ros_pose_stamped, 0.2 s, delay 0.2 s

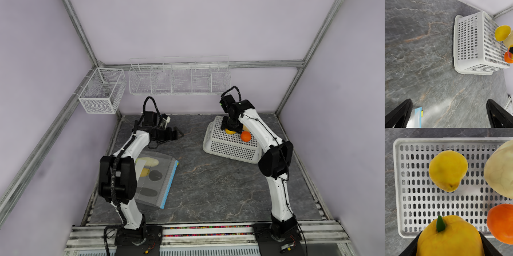R 467 -149 174, 33 -11 -94, -30 -95 1, 63. L 429 156 163, 39 -63 -67, -21 -77 60, 95. Camera -116 78 886, 64 -2 -77, -2 -100 0
right_pose: {position: {x: 0.4673, y: -0.1495, z: 0.1740}, orientation: {x: 0.973, y: -0.148, z: 0.175, w: 0.032}}
right_gripper: {position: 0.0630}
left_pose: {position: {x: 0.4291, y: 0.1562, z: 0.1633}, orientation: {x: 0.914, y: -0.031, z: 0.223, w: 0.336}}
left_gripper: {position: 0.0951}

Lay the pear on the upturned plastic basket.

right_pose: {position: {x: 0.4797, y: -0.1453, z: 0.1525}, orientation: {x: 0.973, y: -0.148, z: 0.173, w: 0.032}}
right_gripper: {position: 0.0586}
left_pose: {position: {x: 0.4290, y: 0.1560, z: 0.1636}, orientation: {x: 0.914, y: -0.031, z: 0.223, w: 0.336}}
left_gripper: {position: 0.0960}
